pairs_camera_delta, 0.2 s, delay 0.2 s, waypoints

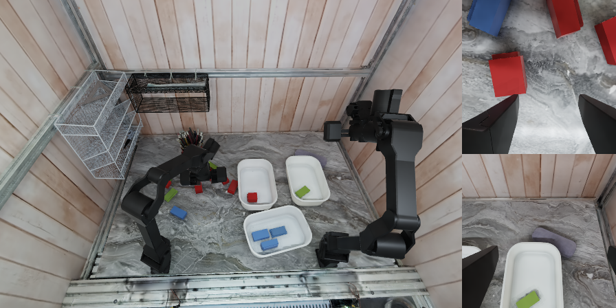R 372 -78 711, -3 -14 99, 100 -2 2, 86. L -110 126 932, 1 50 87, 100 -9 3, 46. Camera 875, 0 -64 -77

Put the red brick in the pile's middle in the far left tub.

R: position x=+0 y=+0 z=-1 rotation rx=+0.0 ry=+0.2 rz=-0.3 | L: position x=-38 y=+2 z=+8 rotation rx=-1.8 ry=-5.1 rz=-4.8 grip=-1
